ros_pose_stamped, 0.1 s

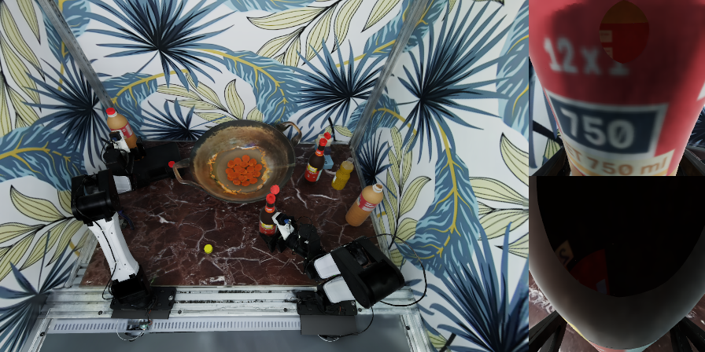R 242 -114 76, 62 72 -32, 75 -66 -2, 92. L 578 505 158, 97 24 0, 24 -97 0, 86. Camera -128 -67 902, 59 -2 -81, 2 -100 4
right_pose: {position: {x: 0.2425, y: -0.1138, z: 0.0758}, orientation: {x: -0.744, y: -0.329, z: -0.526, w: 0.249}}
right_gripper: {position: 0.0917}
left_pose: {position: {x: 0.5776, y: 0.5045, z: 0.1585}, orientation: {x: -0.703, y: -0.088, z: -0.700, w: 0.085}}
left_gripper: {position: 0.0863}

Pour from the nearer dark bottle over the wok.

right_pose: {position: {x: 0.2475, y: -0.1094, z: 0.0932}, orientation: {x: -0.723, y: -0.322, z: -0.557, w: 0.252}}
right_gripper: {position: 0.0923}
left_pose: {position: {x: 0.5761, y: 0.5035, z: 0.1495}, orientation: {x: -0.715, y: -0.091, z: -0.688, w: 0.082}}
left_gripper: {position: 0.0865}
